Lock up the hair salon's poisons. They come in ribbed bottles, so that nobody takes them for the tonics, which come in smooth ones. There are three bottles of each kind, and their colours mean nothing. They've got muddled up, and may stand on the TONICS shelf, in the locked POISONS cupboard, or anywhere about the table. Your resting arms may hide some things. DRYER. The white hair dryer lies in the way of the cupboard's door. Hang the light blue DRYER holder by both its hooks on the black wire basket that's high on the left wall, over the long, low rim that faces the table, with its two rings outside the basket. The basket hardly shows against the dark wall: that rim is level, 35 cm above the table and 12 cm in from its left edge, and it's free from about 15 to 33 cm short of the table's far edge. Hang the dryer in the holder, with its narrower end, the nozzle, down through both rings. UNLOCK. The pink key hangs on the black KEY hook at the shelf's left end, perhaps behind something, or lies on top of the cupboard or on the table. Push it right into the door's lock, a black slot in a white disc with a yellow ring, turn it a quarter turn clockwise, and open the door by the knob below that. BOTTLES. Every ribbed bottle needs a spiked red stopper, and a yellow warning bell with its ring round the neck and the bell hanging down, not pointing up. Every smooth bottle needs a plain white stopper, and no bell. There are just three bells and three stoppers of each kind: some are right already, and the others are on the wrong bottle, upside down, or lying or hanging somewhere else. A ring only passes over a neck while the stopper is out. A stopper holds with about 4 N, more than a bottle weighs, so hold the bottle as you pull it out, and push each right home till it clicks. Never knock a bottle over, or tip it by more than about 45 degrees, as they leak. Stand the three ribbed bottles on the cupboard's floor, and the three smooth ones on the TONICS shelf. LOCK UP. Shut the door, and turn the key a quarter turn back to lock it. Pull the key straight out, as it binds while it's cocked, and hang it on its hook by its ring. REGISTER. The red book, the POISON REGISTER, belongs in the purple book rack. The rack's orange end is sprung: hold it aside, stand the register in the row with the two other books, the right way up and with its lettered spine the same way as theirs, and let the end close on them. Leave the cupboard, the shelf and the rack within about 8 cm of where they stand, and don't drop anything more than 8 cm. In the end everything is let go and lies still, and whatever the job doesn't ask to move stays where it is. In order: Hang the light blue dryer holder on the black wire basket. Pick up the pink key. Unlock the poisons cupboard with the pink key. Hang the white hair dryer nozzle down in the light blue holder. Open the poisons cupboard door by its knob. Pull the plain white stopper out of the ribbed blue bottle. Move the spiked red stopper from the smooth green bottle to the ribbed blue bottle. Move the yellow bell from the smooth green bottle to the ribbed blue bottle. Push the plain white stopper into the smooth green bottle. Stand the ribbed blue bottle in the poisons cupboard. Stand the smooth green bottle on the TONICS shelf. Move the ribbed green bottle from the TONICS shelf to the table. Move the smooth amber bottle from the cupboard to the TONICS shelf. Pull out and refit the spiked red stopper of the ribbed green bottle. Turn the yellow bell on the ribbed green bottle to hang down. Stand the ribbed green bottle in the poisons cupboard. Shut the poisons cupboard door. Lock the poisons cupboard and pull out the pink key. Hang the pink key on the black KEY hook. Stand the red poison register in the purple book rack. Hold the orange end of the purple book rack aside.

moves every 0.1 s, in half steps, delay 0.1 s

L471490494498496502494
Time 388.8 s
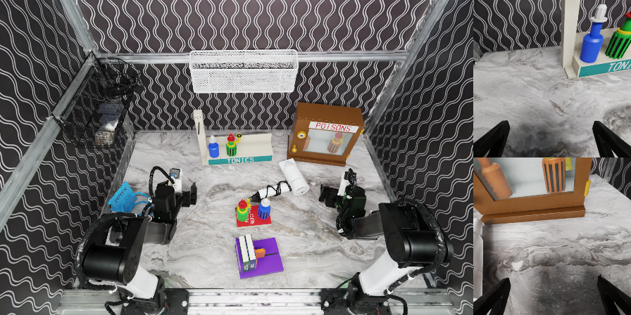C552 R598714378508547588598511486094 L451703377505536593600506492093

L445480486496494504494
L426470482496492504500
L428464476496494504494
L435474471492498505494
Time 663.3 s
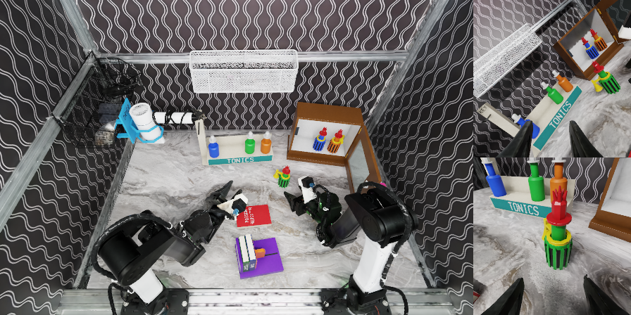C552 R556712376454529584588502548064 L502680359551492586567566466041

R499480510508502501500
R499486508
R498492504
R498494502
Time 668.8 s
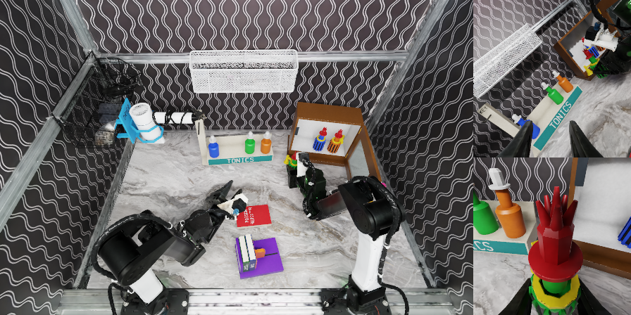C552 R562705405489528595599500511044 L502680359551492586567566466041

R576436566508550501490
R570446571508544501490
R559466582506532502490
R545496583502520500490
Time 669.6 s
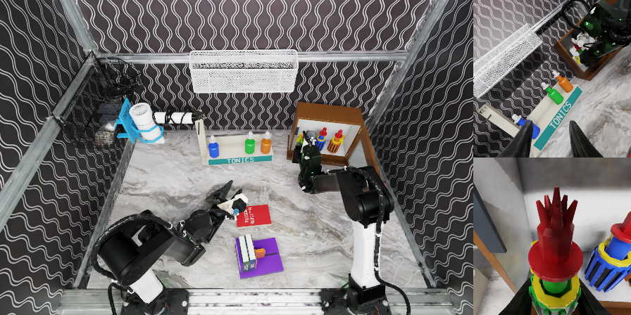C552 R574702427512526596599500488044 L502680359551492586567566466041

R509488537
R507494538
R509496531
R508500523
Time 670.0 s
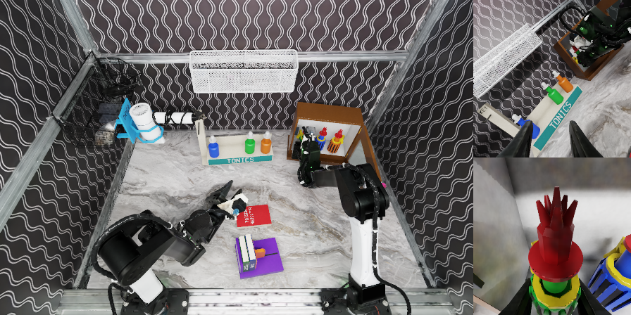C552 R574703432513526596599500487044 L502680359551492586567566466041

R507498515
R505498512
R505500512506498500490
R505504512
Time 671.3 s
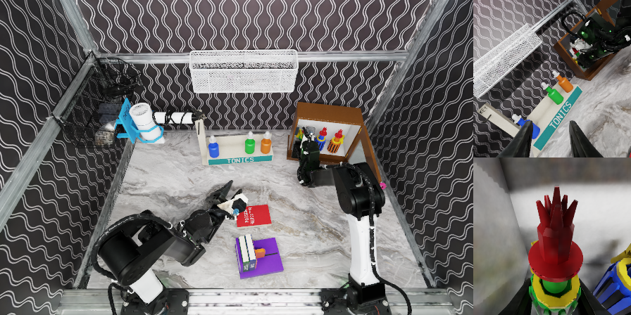C552 R574704434511523597599501488044 L502680359551492586567566466041

R504504500
R502504498
R502504498
R502504498
R502504498
R502504498
R502504498
R500504498
R502504498
R500504498
R500504498
R500504498
R500504498
hold
R500504498
R502504498
R500500500500500500514
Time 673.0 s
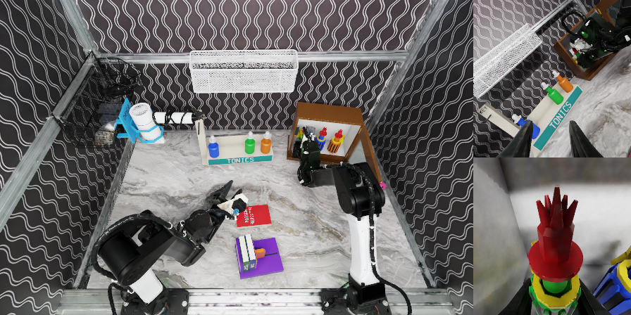C552 R575704434511523597599501488045 L502680359551492586567566466041

R498496500500498500512
R494496500500498500508
R488492499
R483486485
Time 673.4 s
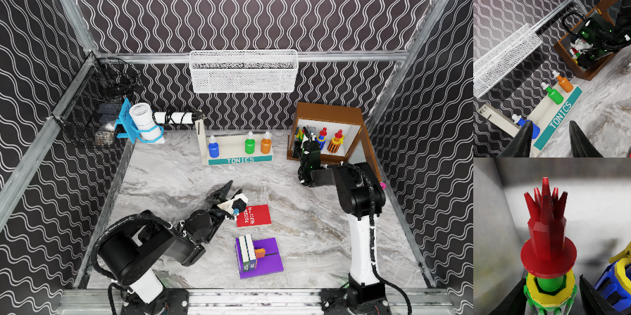C552 R575705434512524596599500488055 L502680359551492586567566466041

R480480474
R479474464504496502500
R477448462510496503500
R475422460516496503500
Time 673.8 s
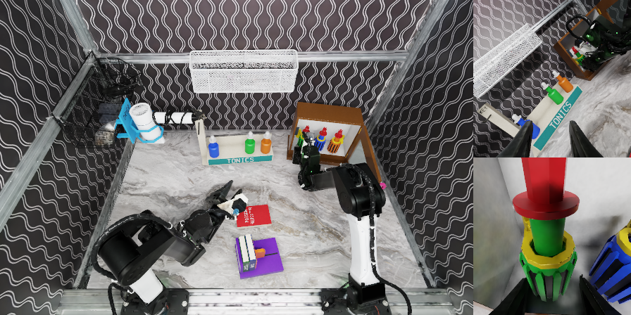C552 R575711427511531595599498489055 L502680359551492586567566466041

R472416456516498503500
R478408446518498503500
R485402435516500501500
R493400434516500499500
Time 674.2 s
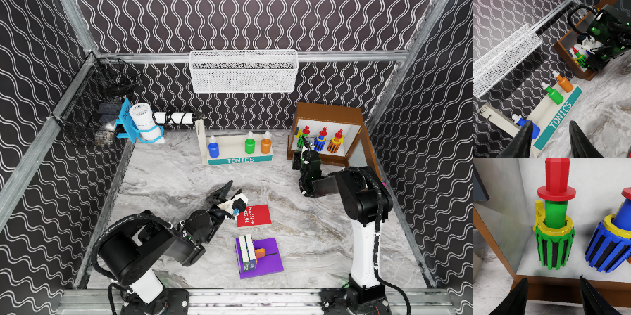C552 R573708418510532594600497491055 L502680359551492586567566466041

R499408434513498491500
R504424427509494483500
R508442419502492478500
R503450440502492480500
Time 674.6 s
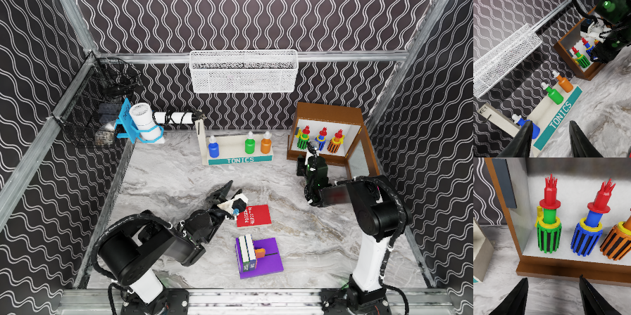C552 R575702406510532594599491493055 L502680359551492586567566466041

R503454442500490480500
R507460435498488478500
R512468419494486474500
R505466439498488480500
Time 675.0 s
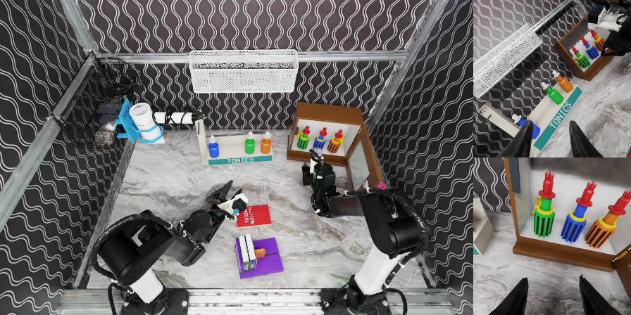C552 R578700394510536593598479498055 L502680359551492586567566466041

R507470441498486478500
R511482437496484476500
R520488420492482475500
R513482443496484480500
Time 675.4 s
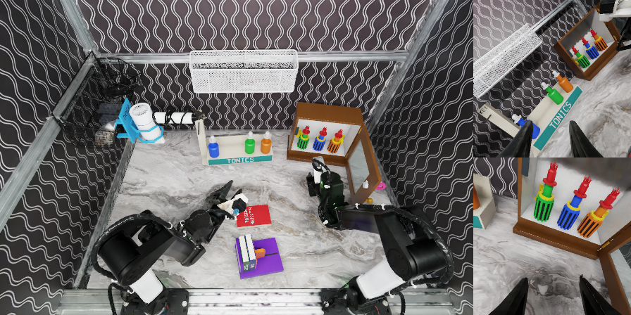C552 R581700383509540591594468505055 L502680359551492586567566466041

R516482445498482480500
R517492440496480478500
R526502424492478475500
R514492447496482480500
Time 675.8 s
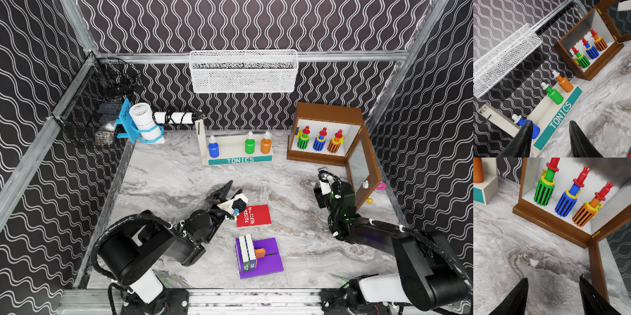C552 R587701372508544590590458513055 L502680359551492586567566466041

R514496449498478480500
R517504442496476478500
R530512429492474475500
R530508429494470472500
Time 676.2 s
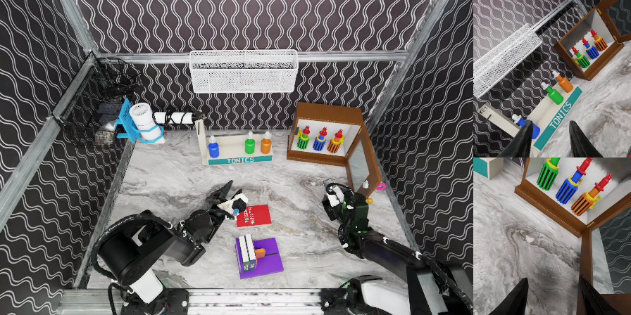C552 R594702361507546588582448521055 L502680359551492586567566466041

R529512434494466470500
R521522436492466471500
R521526438492460471500
R523524440493456468500
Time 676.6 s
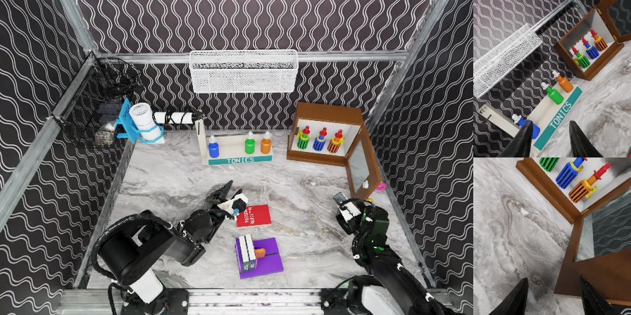C552 R603705352506549587573439529055 L502680359551492586567566466041

R516518451496458472500
R511514459498452470495
R513512465501446466495
R526504474505444461500
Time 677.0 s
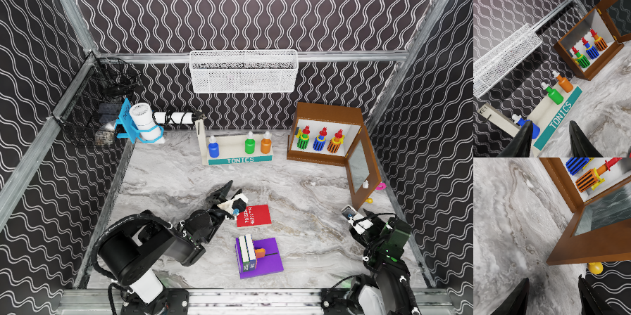C552 R614710342504553585558430541051 L502680359551492586567566466041

R525488488511440457500
R522458518520438452500
R521436536528442452500
R513438537527452460500
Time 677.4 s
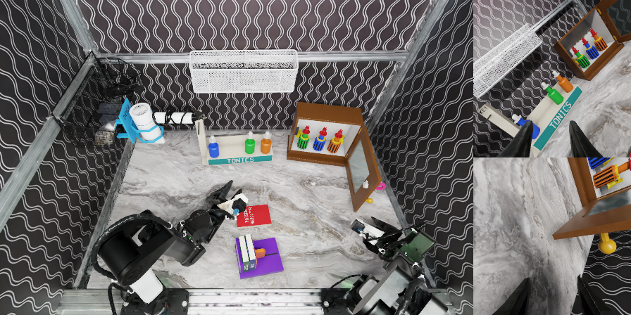C552 R620711341495554584539424551051 L502680359551492586567566466041

R516426549529458458500
R521418559529462456500
R514430549525470466500
R505448534520480476500
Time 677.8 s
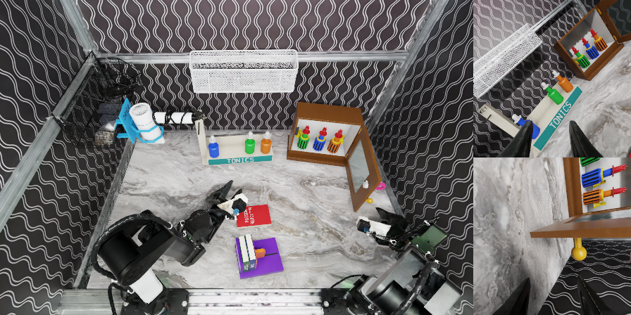C552 R626703348492547588517414548051 L502680359551492586567566466041

R489468517513486487500
R487476511509488493500
R487478509508490495500
R487478509508490497500
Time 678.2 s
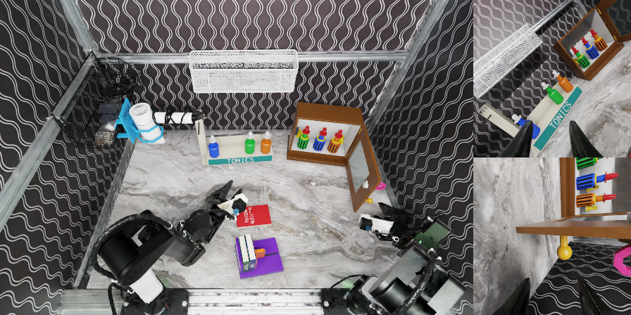C552 R626702349491545589511412546051 L502680359551492586567566466041

R491478509508492497500
R494482506506496498500
R498486504
R500492504
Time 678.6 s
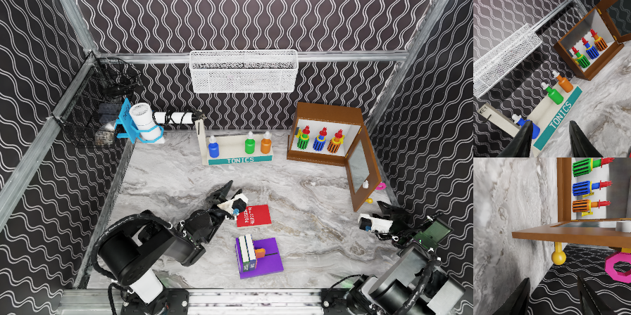C552 R624700350488543590509411544051 L502680359551492586567566466041

R502498502
hold
hold
hold
